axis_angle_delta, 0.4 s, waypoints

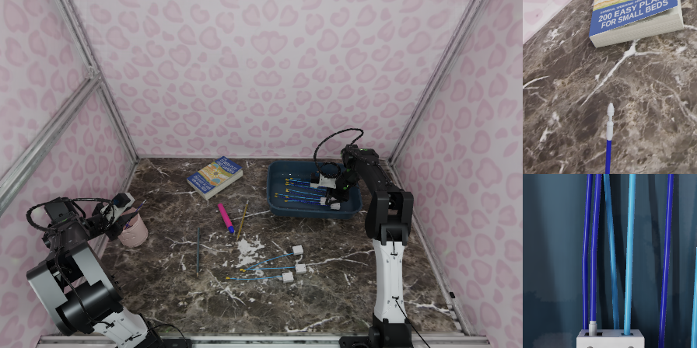R 492 -249 41, 2 34 -94, 98 -20 -6, 24. L 361 423 153, 75 -46 -48, -64 -68 -36, 25. Camera -133 39 890, 66 -3 -75, -2 -100 3

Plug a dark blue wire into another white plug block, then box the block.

right position: -0.7 0.2 -0.5; rotation: -0.08 0.99 -0.12 2.0; gripper: 3.9
left position: 0.0 -0.1 -0.2; rotation: -0.90 0.44 0.00 1.5; gripper: 2.6
